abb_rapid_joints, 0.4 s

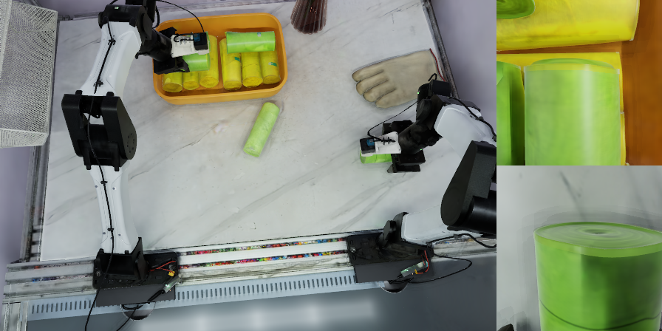R joints -18 89 46 -49 -9 -108, 227 -345 21, 1 17 -99, 100 0 1, 77. L joints -9 138 127 -65 25 81, 506 153 85, 14 -45 -88, -99 2 -16, 37. Camera -45 31 909, 30 -2 -95, -9 -100 -1
T_ROB_R: MoveAbsJ [-18.1,89.3,46.5,-49.0,-9.1,-107.9], vmax, fine, tool0;
T_ROB_R: g_MoveTo 77.2;
T_ROB_L: MoveAbsJ [-8.5,138.2,126.8,-64.9,25.2,81.5], vmax, fine, tool0;
T_ROB_L: g_MoveTo 36.8;

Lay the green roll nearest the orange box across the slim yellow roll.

T_ROB_R: MoveAbsJ [-17.7,90.5,46.3,-47.0,-9.3,-107.2], vmax, fine, tool0;
T_ROB_R: g_MoveTo 77.8;
T_ROB_L: MoveAbsJ [-9.1,137.6,123.7,-62.7,24.4,79.9], vmax, fine, tool0;
T_ROB_L: g_MoveTo 0.0;
